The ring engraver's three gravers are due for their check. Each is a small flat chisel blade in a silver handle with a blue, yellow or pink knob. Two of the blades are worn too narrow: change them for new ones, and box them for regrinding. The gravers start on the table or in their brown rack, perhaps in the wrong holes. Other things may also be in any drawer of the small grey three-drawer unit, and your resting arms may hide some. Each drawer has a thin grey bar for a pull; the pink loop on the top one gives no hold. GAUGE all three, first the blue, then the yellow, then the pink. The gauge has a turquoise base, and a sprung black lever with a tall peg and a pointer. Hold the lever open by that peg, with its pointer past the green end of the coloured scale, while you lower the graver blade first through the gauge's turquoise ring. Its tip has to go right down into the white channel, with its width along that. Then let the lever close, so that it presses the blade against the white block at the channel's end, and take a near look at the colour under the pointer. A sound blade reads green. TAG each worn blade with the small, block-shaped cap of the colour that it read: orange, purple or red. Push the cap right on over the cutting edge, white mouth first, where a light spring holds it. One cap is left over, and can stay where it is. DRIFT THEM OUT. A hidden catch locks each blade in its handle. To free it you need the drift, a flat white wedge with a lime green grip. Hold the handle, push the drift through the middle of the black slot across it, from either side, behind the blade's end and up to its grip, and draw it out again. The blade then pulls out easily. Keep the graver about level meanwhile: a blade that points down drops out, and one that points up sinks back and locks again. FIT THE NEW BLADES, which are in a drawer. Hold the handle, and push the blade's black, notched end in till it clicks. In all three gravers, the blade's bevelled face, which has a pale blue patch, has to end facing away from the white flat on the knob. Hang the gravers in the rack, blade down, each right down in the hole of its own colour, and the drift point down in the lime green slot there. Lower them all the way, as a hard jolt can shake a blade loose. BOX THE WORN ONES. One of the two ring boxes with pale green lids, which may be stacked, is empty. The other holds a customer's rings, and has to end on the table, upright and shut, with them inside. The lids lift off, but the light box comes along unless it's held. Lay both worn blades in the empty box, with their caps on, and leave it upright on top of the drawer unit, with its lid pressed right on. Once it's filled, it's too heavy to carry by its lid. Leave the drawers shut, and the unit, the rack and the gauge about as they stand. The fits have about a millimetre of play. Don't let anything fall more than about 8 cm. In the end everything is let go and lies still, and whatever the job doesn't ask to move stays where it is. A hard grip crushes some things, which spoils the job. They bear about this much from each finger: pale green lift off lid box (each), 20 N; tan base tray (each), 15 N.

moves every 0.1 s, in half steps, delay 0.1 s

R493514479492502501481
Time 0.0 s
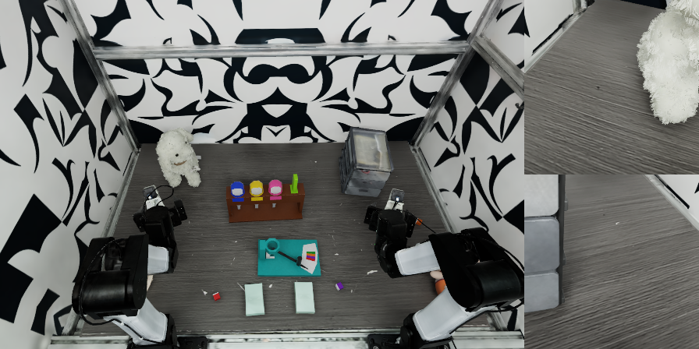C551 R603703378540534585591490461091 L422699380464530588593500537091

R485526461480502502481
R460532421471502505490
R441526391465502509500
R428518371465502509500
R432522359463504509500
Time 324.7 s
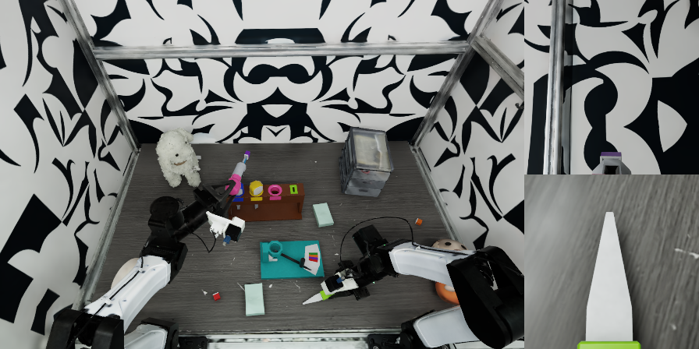C551 R550719316434573481465493594024 L485658365573501569495600504040

R505522471480500500490
R505518471480500500490
R502512474483500499490
R504508475483500499509
R504506475483500499500
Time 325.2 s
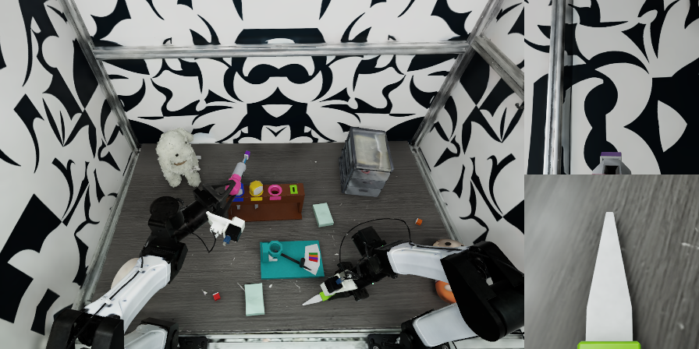C551 R550721316434573481465494594024 L485658365573501569495600504040

R505508474480500500514
R504508472480500500500
R504506475483500499496
R504502482488500499491
R504500488493500499512
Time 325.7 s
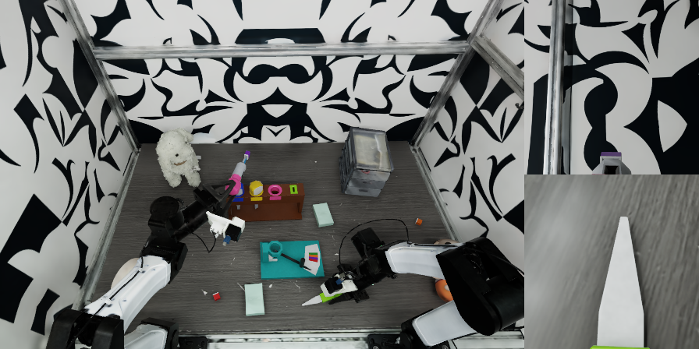C551 R550722314434571477465498594029 L485658365573501569495600504040

R503502492496500499517
R502502497498500499509
hold
hold
hold
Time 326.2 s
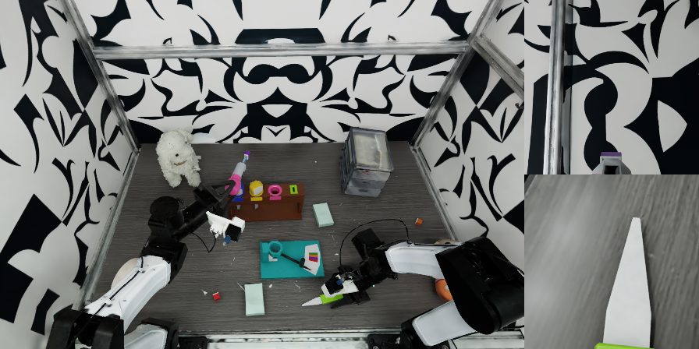C551 R551722312434571475465501594042 L485658365573501569495600504040

R504496495498500499500
R507492491495498496500
R512472491
R514452498
R501426531515500507500
R488410561529500512500
R460398593550500524493
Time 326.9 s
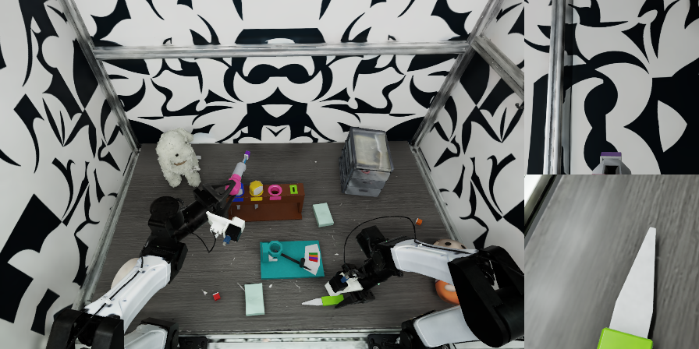C551 R552716313434571475465501594042 L485658365573501569495600504040

R439392615565498530493
R425388626576496539495
R414382636584494542500
R410374638586492546500
R406364640588490546500
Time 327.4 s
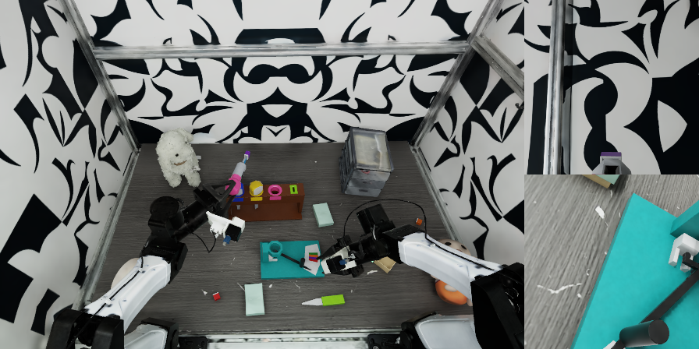C551 R543700332422563498467461586036 L485658365573501569495600504040

R406360640589488549500
R407358636589488549500
R411356631589486549500
R412350626590486550500
R411346624590484550500
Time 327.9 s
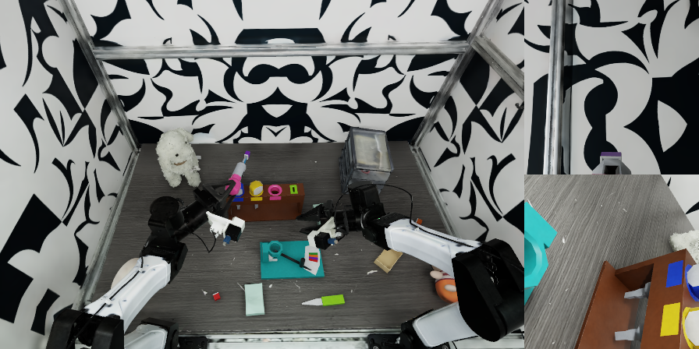C551 R528685355409539515476421556036 L485658365573501569495600504040

R414346618589484549500
R419356607584484545500
R426366595576486542500
R445390571561490532500
R458410551548492527500
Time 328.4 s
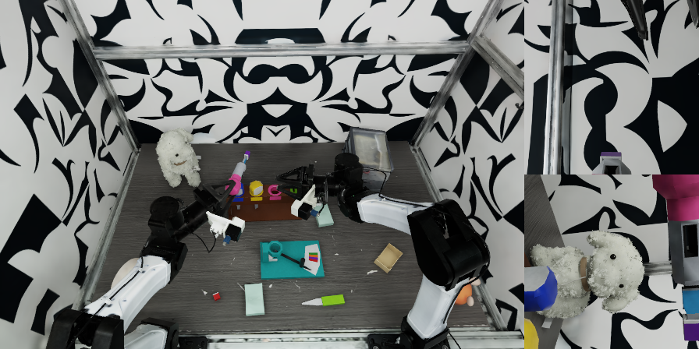C551 R513669378402510515492402517036 L485658365573501569495600504040

R472430529532496520500
R478444518523498516500
R484456511516502512500
R485460509513502510500
R488462509511504509500
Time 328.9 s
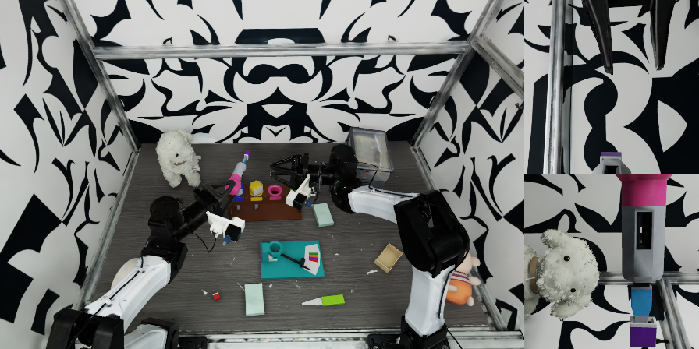C551 R509664383401502512499400504036 L485658365573501569495600504040

R490464510511504509500
R490464510509504507500
R490464510511504509500
R491468508509504507500
R495480506506504505500
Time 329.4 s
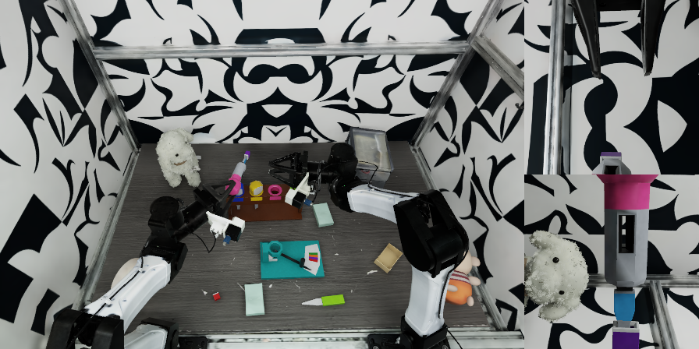C551 R508661383401499511501400501036 L485658365573501569495600504040

R499492507
R499498507
R501500506
hold
hold
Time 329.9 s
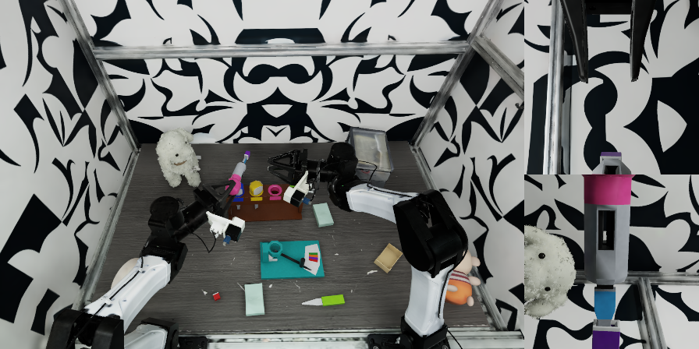C551 R508659384401498513502400499036 L485658365573501569495600504040

hold
hold
R486504505497500500500
R474506510496502499500
R451506515494504498500
R435506515490504497500
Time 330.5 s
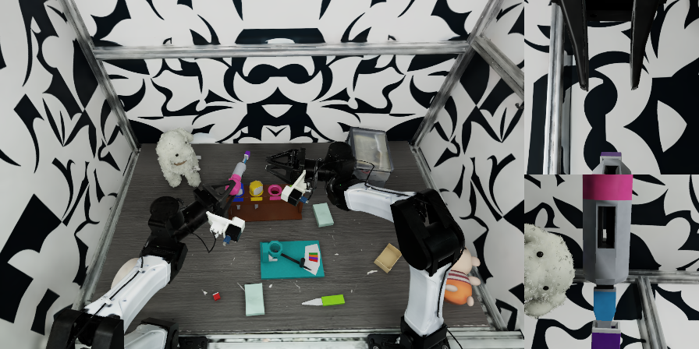C551 R505659385401497513503400499036 L485658365573501569495600504040

R440504509492504497500
R452504506492504497500
R474510505494502498500
R487510507
R495510506
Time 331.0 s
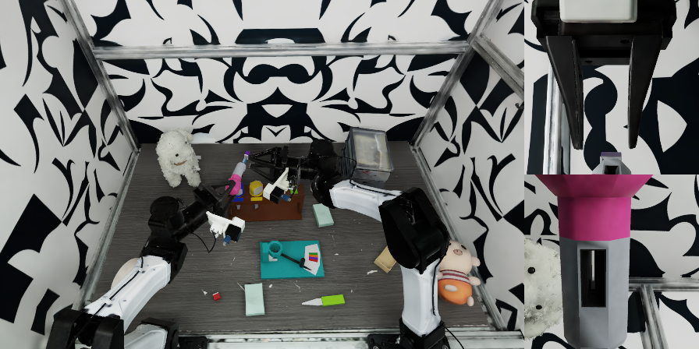C551 R495658386401497514503400500036 L485658365573501569495600504040

R498508503
R499504502
hold
R494506501
R487506500498498499500
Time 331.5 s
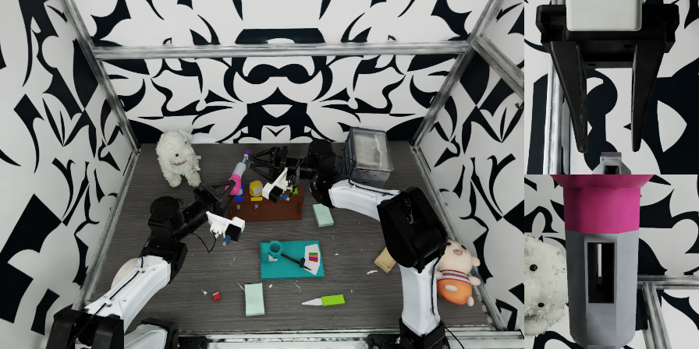C551 R494658387401498514502400501036 L485658365573501569494600504040

R482504501
R480502500500496500500
R482502501
R483502502502496501500
R489502501
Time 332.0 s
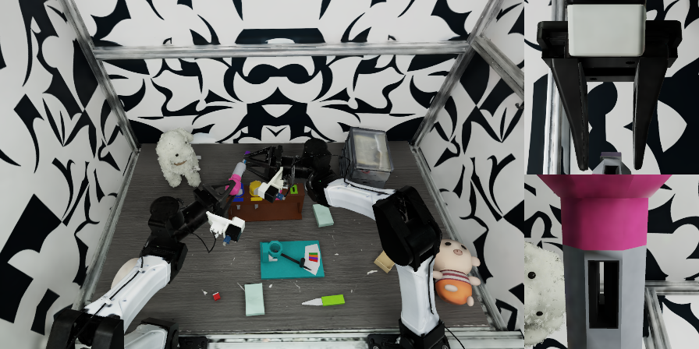C551 R491659387401497513503400500036 L485658365573501569494600504040

R493504499
hold
hold
hold
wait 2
R500498497501500498487
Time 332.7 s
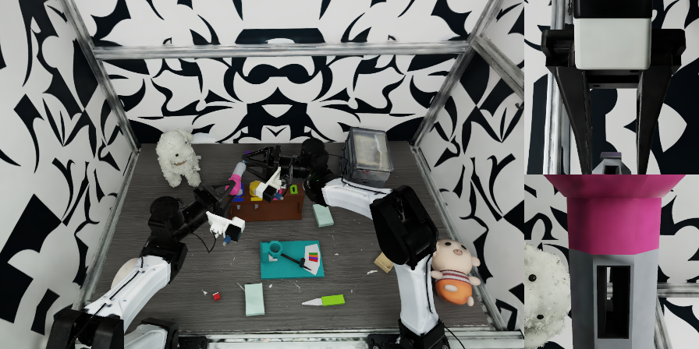C551 R490659388401497512503400501036 L485658365573501569494600504040

R501498498501500498487
R501498498501500498492
hold
hold
hold
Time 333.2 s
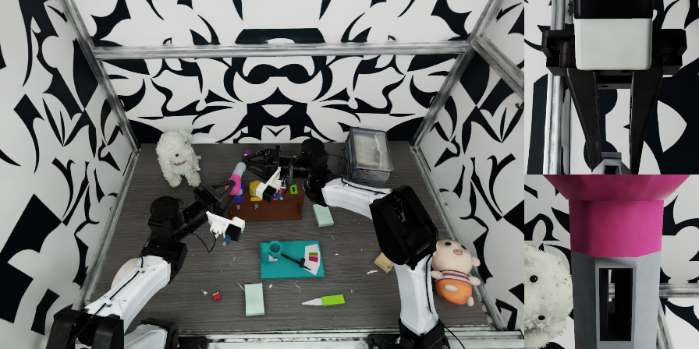C551 R490660387401498512502400501023 L485658365573501569494600504040

R501496498502500501494
R501494498502500501494
R501494498502500501491
R501494498502500501494
R501494498502500501484
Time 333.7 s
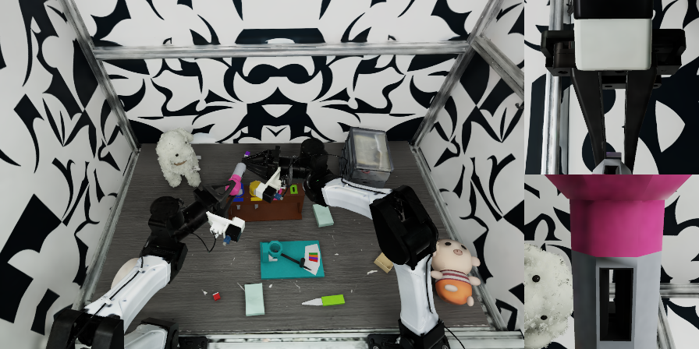C551 R490660387401498512502400501014 L485658365573502569494600503040

R501494498502500501487 L500496500
R501494498502500501488 L500496500
R501494498502500501488 L500496500
R501496498502500501488 L500496500
R501496498 L500496500
R501496498
hold
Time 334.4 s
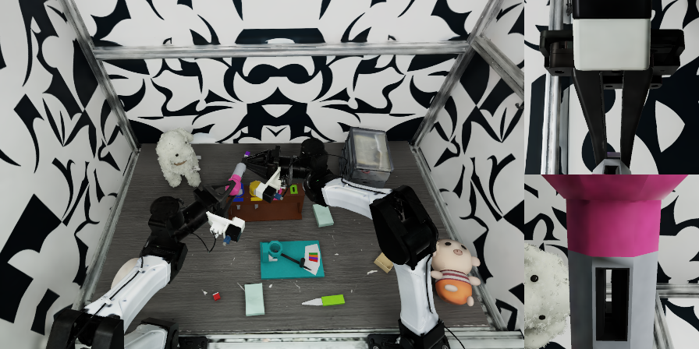C551 R490660387401498512502400501012 L485658365573502569494600503040

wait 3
R503500502
R508500506 L503500500500502500490
R510500510500502500490 L504498498
R513500513 L505498496
R513500513500504500490 L507500498
R516500518 L508500496500504500490
R518500519498506499490 L508500496
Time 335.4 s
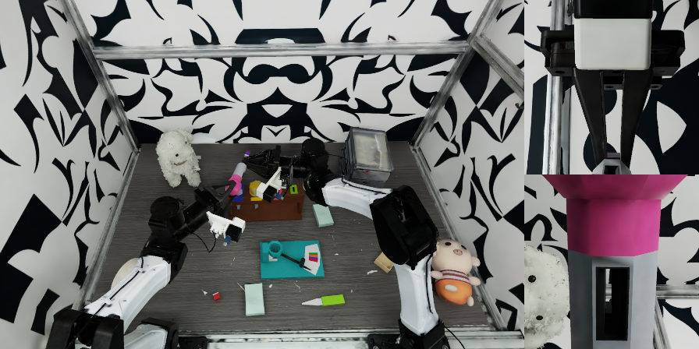C551 R490659387401497512503400500012 L485658365573501568494600504040

R520500523498508499490 L509500495
R522500524498508499490 L509500495
R523502526498508499490 L509500495500506500490
R523502526498508499490 L509500495
R522502524498508499490 L509500495
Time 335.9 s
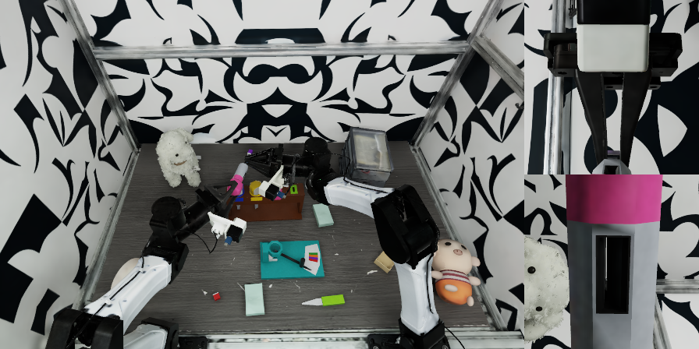C551 R492659389401497513503400500012 L486658364574501568495600504040

R520502523498508499490 L509500495
R522502524498508499490 L509500495
R517502521498508499490 L506500495
R515502517498506499490 L505502496
R510502513 L501504498
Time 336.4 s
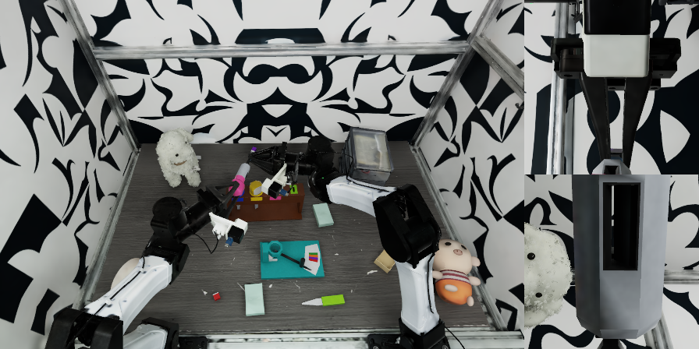C551 R494659391401497515503400499012 L487657364575501567495600505040

R509504512 L501506498
R509502512 L501506498
R509502512 L501506498
R507502511 L501506498
R504502508 L501506498
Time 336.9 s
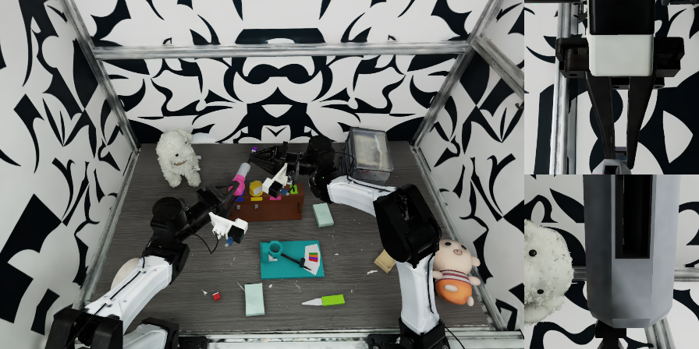C551 R495659392401498516502400500012 L487657364575500567495600506040

R502500504 L501506498
L501506498
L500504500
hold
hold
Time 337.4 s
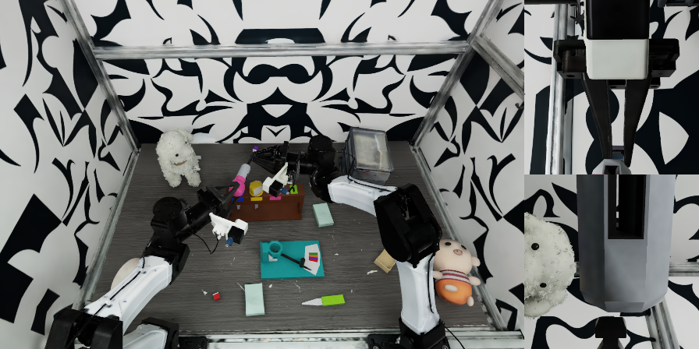C551 R495660393401498517502400500012 L487657363575501566495600504040

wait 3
R502500507497500500490
R504500511493502499490
R520508513472508501490
R535516514452516500490
R558528497422528503490
